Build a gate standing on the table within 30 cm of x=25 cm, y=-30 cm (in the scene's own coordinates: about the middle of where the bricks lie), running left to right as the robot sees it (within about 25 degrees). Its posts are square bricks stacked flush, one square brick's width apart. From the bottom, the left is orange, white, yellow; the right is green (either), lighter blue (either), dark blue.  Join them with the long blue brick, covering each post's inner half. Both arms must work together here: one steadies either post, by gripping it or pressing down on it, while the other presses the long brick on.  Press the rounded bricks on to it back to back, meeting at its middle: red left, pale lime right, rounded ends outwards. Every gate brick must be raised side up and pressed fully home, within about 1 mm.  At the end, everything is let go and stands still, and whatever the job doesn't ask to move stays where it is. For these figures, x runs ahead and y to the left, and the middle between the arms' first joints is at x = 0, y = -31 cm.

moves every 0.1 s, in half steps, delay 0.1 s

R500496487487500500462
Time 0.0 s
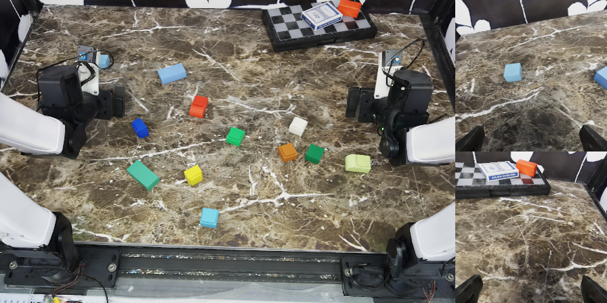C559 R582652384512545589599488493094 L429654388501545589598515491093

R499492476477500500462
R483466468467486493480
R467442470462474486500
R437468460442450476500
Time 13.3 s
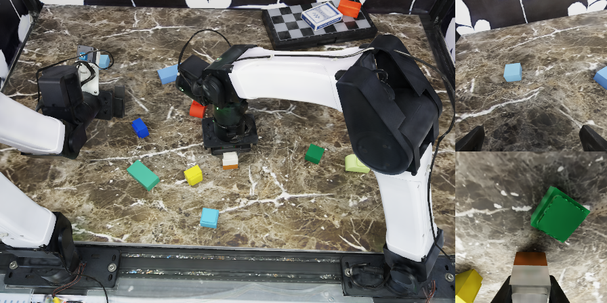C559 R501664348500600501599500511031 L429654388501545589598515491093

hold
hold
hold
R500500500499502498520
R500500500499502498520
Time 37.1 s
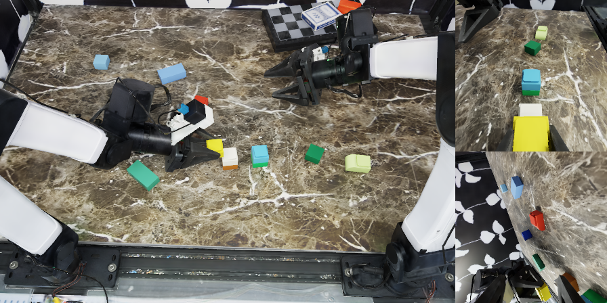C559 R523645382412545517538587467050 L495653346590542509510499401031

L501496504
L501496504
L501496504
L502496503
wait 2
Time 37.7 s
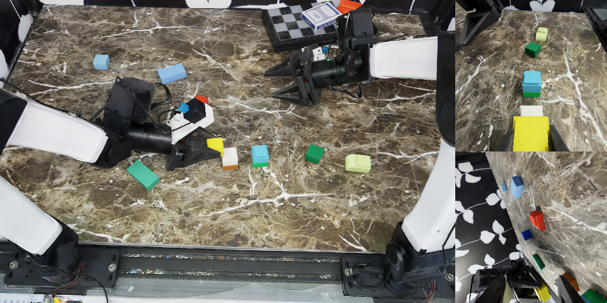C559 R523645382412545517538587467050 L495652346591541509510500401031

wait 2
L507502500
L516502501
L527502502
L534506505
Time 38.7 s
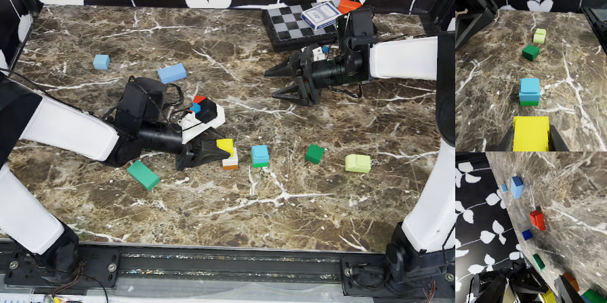C559 R523645382412545517538587467050 L500653346591542507509498400031

L509510508504496499490
L505510506
L505508506
L505510504
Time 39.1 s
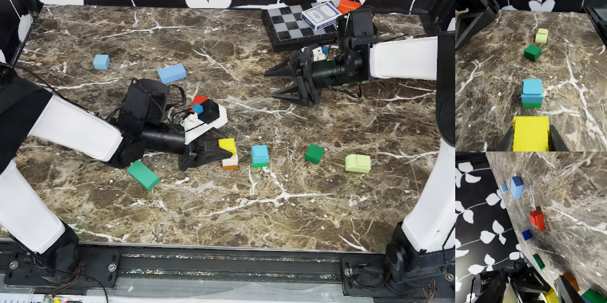C559 R523645382412545517538587467050 L501654347591541508509499400031

L504510502
L504508502
L503508500
L503508500
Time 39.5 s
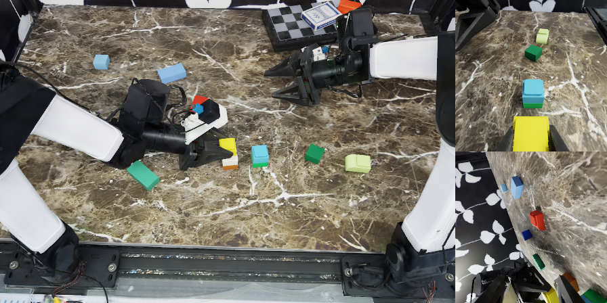C559 R523645382412545517538587467050 L501655347591541509510500400031

L500508500
L500506500
L499506498
L498506497
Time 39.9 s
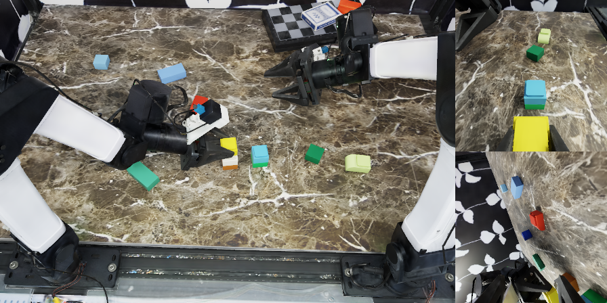C559 R523645382412545517538587467050 L502655348591541510511501401031

L496506495
L496504495
L498502497
hold
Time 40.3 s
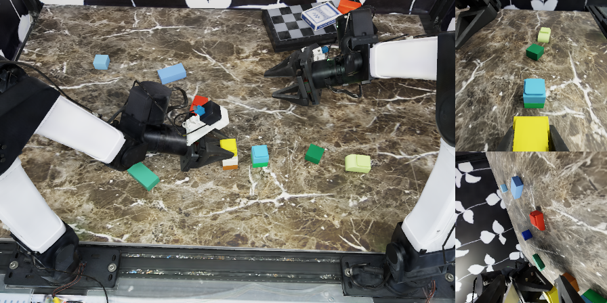C559 R523645382412545517538587467050 L502655347591541510511501401031

hold
L500500497
L500498497
L502498496
L502498496
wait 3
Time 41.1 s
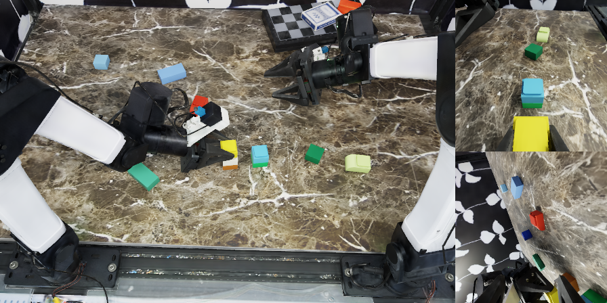C559 R523645382412545517538587467050 L502656347590541510511500401031

hold
hold
hold
L500496500
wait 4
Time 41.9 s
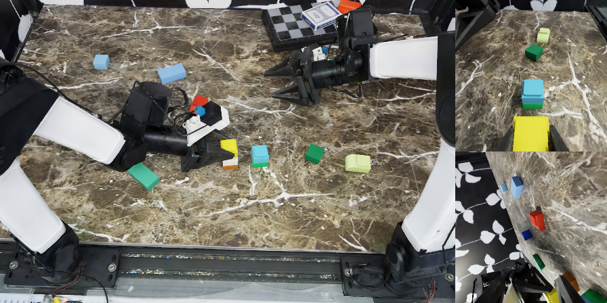C559 R523645382412545517538587467050 L502655347591541510511501401031

hold
L490524493492498509490
L481548485484496515490
L473562478480494520490
L470568477477494523490
L459588466469492531490
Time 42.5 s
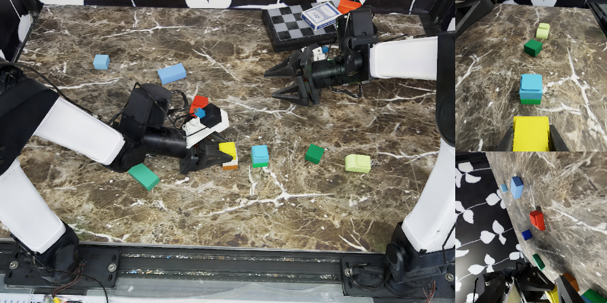C559 R523645382412545517538587467050 L501657346590543510511499401031

L449608456462490539490
L435626444454488545506
L423644433446486554500
L425644434447486553500
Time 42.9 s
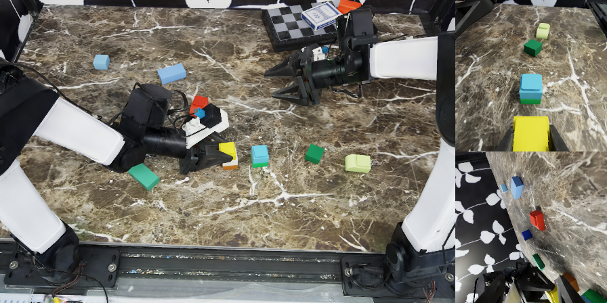C559 R523645382412545517538587467050 L501657346590543510511499401031

L426640436449488552500
L426638436449486552500
L426638436449488552500
L427640435449488552500
L427638435449488552500
L427638435449488552500
L427638435449488552500
L465572467475494527500
L500504497500502500500
L501500502500500500518
L503502500500500500518
L502502503500500500512
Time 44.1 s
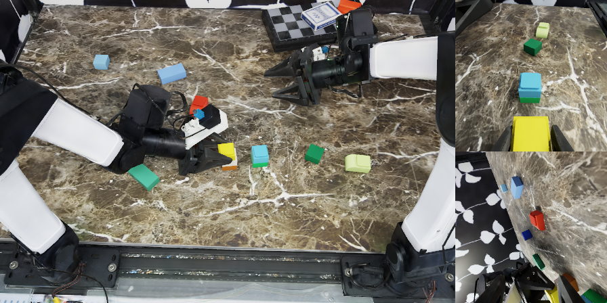C559 R523645382412545517538587467050 L501657346589544510512499401043

L502502503
L499492498495500504500
L495482494490500507500
L492456496492500506500
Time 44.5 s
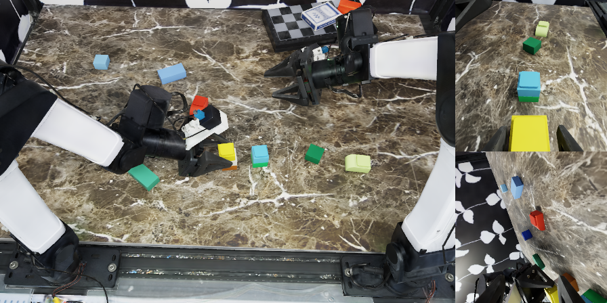C559 R523645382412545517538587467050 L500657345589545509512497401049

L495434504
L464454512498494507506
L433486518497488512506
L377522526491476522500
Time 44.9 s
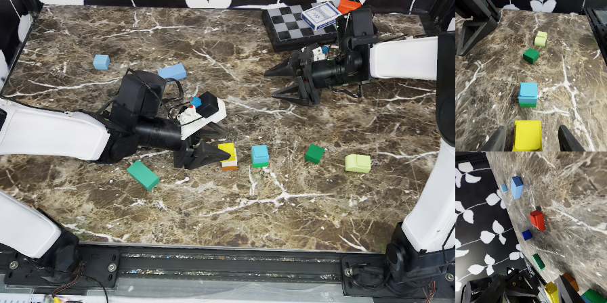C559 R523645382412545517538587467050 L498647345588545511514498401053

L341540529489468526500
L317544531488464527500
L316540530488464527500
L328532535490466523500
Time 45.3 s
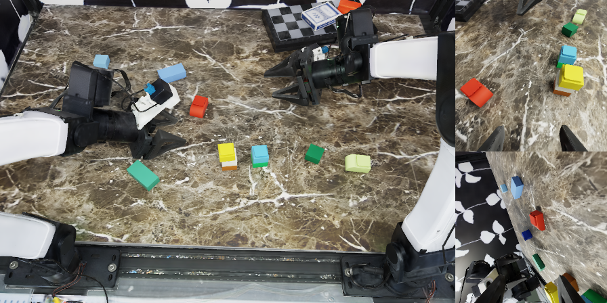C559 R523645382412545517538587467050 L472650355577556531538499407054

L343520542496466518500
L392508537498478511500
L432510527498488507500
L475512517
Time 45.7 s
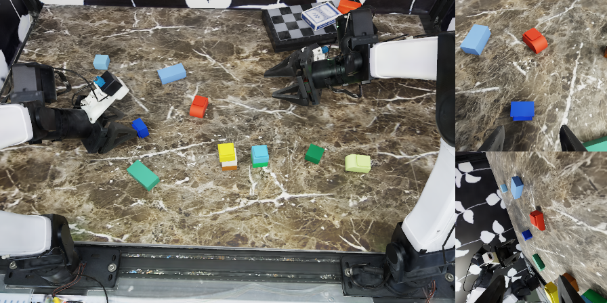C559 R523645382412545517538587467050 L447654361563564545558500418054

L494512515501500502500
L501508514502500499500
L503508513
L502510509
